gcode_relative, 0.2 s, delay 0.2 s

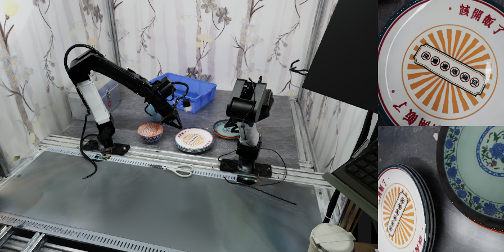R 165 -219 86, 25 69 -68, 21 -72 -66, 37. L 130 1 82, 10 -60 -80, -98 -19 2, 0. Camera -883 -285 732, 83 20 -52, 23 -97 0

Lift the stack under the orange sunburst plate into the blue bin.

T1 G91 G1 X2.5 Y-0.8 Z1.4 A-0.3 B-0.4 C-0.4 S35.9
T2 G91 G1 X0.9 Y0.9 Z1.5 A-0.3 B-0.1 C0.3 S0.2
